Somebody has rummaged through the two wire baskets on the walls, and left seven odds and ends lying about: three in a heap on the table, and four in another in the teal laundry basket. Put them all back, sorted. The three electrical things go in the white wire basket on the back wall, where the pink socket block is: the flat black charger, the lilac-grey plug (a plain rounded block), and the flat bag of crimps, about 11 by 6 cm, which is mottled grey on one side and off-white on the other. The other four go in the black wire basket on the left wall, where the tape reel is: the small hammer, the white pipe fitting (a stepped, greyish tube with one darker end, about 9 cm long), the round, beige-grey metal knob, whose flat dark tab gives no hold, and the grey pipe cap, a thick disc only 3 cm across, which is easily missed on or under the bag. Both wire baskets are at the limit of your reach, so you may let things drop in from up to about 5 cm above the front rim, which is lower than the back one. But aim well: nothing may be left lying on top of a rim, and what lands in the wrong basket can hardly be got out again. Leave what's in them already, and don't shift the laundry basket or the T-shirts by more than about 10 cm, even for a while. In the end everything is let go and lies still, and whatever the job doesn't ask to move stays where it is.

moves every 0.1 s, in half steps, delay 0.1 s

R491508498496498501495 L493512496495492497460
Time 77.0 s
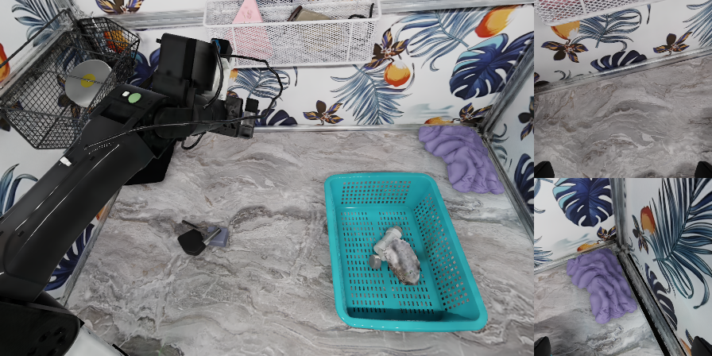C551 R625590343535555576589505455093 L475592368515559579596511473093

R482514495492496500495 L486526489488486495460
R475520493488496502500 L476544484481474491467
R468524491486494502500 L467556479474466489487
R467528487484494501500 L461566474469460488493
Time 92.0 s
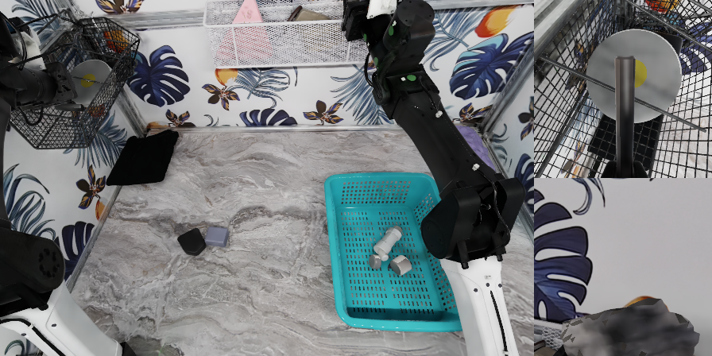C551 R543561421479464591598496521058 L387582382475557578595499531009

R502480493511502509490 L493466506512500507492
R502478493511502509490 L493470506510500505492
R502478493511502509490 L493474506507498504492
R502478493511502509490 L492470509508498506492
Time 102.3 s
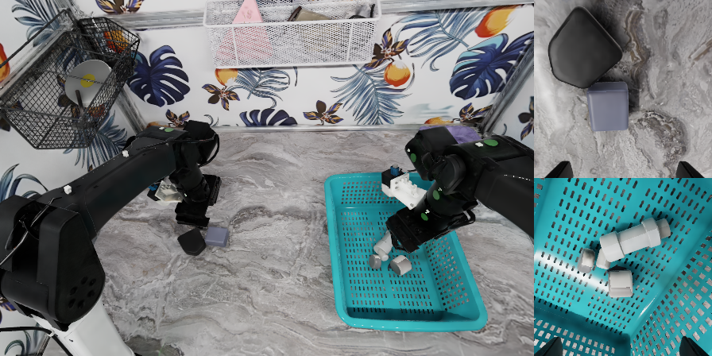C551 R563641319498600507590499543078 L454649342501600505517495598068

R510526478480498496500 L505528475484498503500
R510526478480500496500 L503526474484498503500
R508526479480500496500 L503524474484498503500
R508524479480500496500 L503524474486500502500
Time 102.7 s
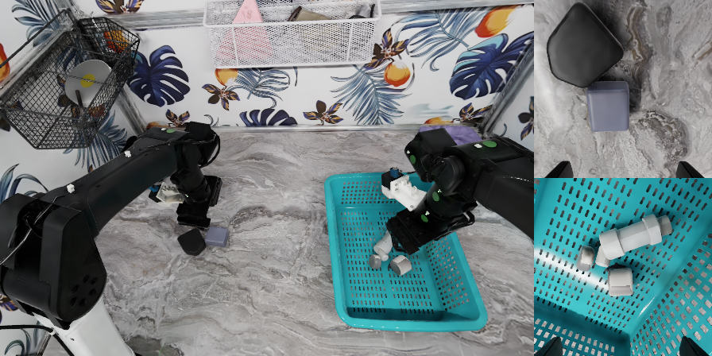C551 R563641319498600506590499543078 L454650342501600504517496599068

R507520481484500496500 L501520475486500502500
R505510488491500498500 L498514480488500503500
R504504493 L498506486492500502500
R503502495 L497502490
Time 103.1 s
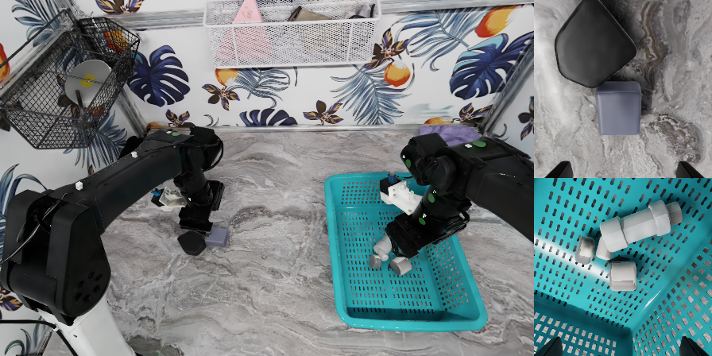C551 R564644317499600500590501544078 L454653340500600499517501599068

R503502497 L498498494
hold
hold
hold
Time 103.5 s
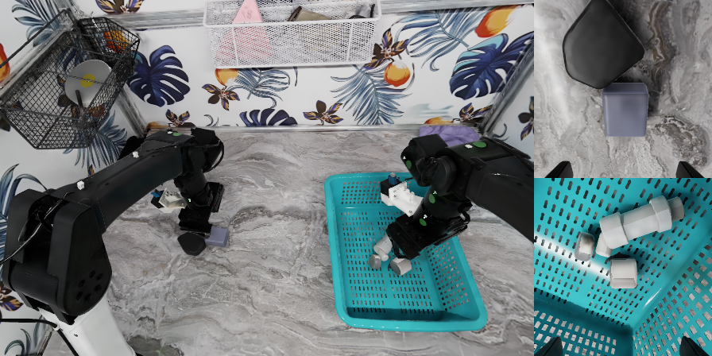C551 R564644316499600499590501544078 L454653339500600498517502599068

hold
hold
R501528504500498500477 L501512502
R506558505500498500477 L501524504
R504582507500498500487 L503536503
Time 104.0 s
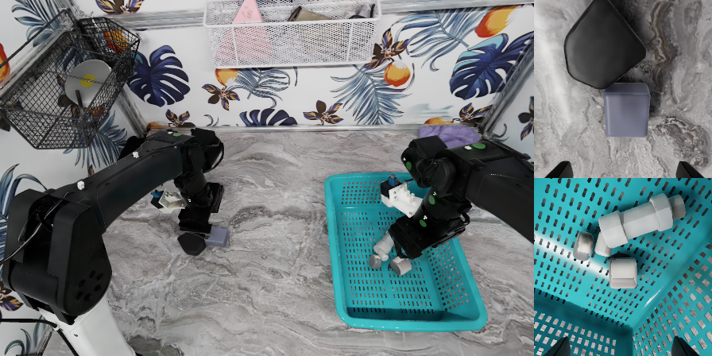C551 R565647315500600497590501544056 L454654338500600497517503599068

R502584514 L505540509
R499560523509498502500 L506534513
R496548528513498502500 L505538517506502498500
R496540528513498502500 L505542517508502498500
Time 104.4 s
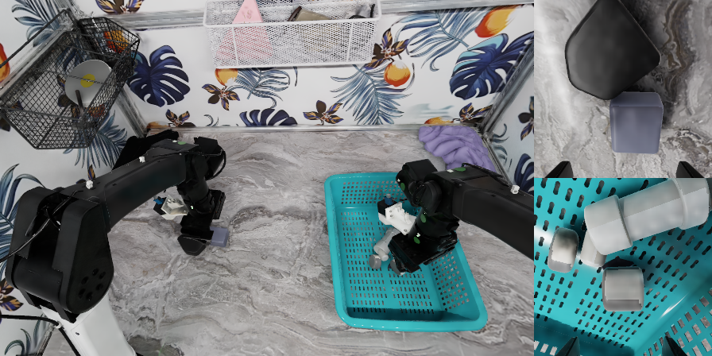C551 R566659314500600495590502544055 L454659337499600496517504598068

R496538522509500502500 L505542515506502498500
R497534520506500500500 L505538515506500498500
R497528518506500500500 L505532517508500498500
R496524516506500500500 L505528517508502498500
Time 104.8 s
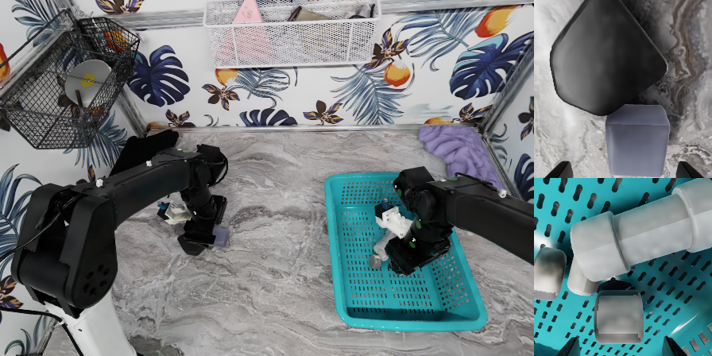C551 R565665315500600496589502545055 L454664337499600496517504598068

R498520513 L505524515506502498500
R498520513 L505524515
R497520511 L504524513
R498520509 L503526510
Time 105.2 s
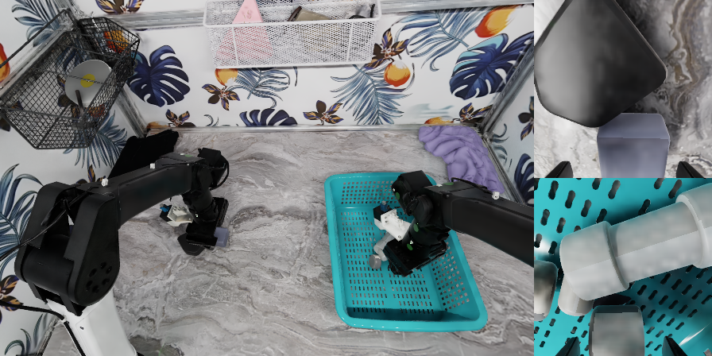C551 R565668316500600497589501545055 L454667338500600497517503598068

R498516509 L503522512
R498510509 L503514512
R497506511 L503510512
R498504509 L503508510
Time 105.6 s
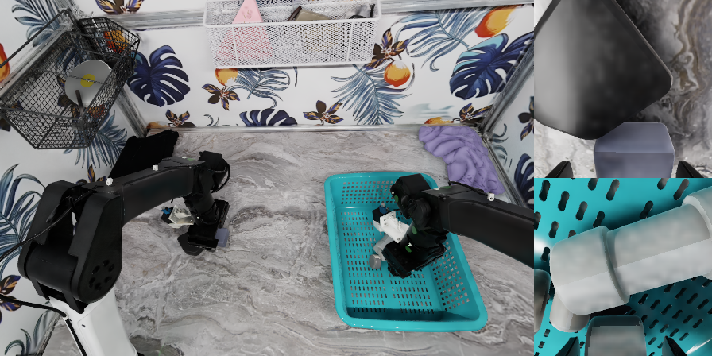C551 R565670316500600498589501545055 L454669338500600497517503599068

R498504507 L503506510
R498502507 L502506508
R498502507 L502506508
R499502504 L501504504
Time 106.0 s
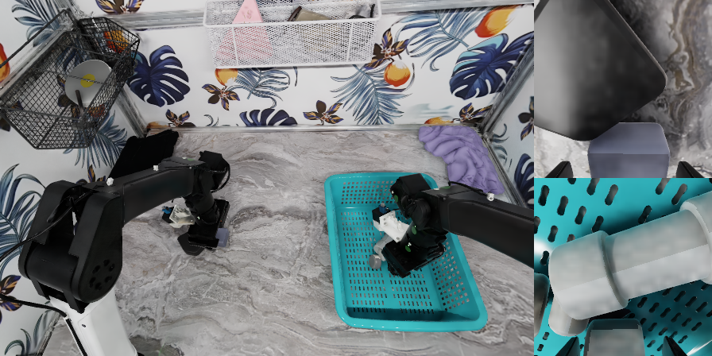C551 R565670316500600498589501545055 L454670339500600498517502599068

R499500504
hold
hold
hold
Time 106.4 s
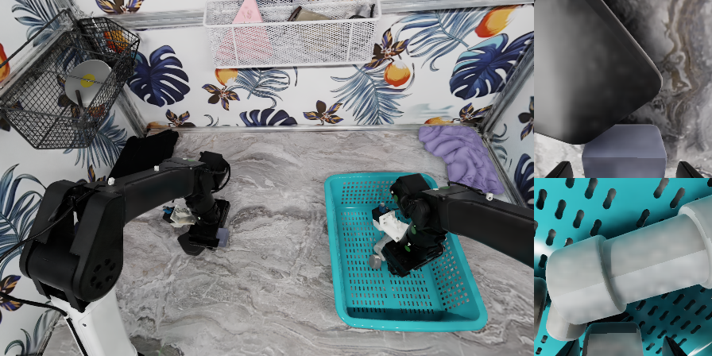C551 R565670317500600499589501545055 L454670339500600498518501598068

R498500501500500500460 L500500500500500500460
R498500501500500500460 L500500500500498500460
R499500502500500500465 L500500500500500500460
R498498501501500502471 L500500500500500500460
